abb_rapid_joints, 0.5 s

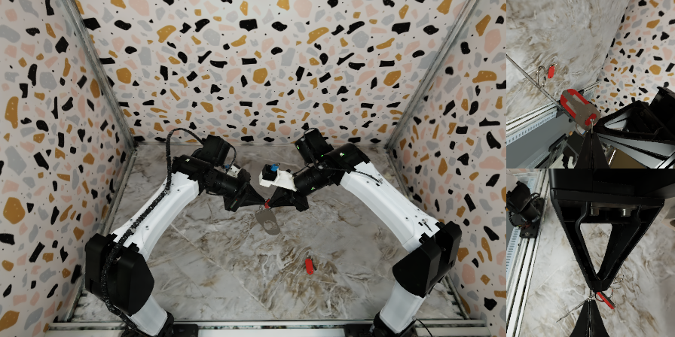R joints 32 103 105 -69 -40 -48, 282 3 252, -9 70 -71, 100 3 -9, 2. L joints -25 93 87 -55 50 -57, 290 35 255, -3 -83 -55, 34 -53 78, 2. Camera -115 75 875, 64 -2 -77, -1 -100 2
T_ROB_R: MoveAbsJ [32.1,103.5,105.2,-69.0,-39.6,-48.5], vmax, fine, tool0;
T_ROB_R: g_MoveTo 1.8;
T_ROB_L: MoveAbsJ [-24.6,93.3,87.4,-54.8,50.4,-56.9], vmax, fine, tool0;
T_ROB_L: g_MoveTo 2.0;

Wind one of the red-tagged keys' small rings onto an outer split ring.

T_ROB_R: g_MoveTo 0.0;
T_ROB_L: MoveAbsJ [-24.7,92.7,87.0,-54.8,50.4,-56.9], vmax, fine, tool0;
T_ROB_L: g_MoveTo 0.0;
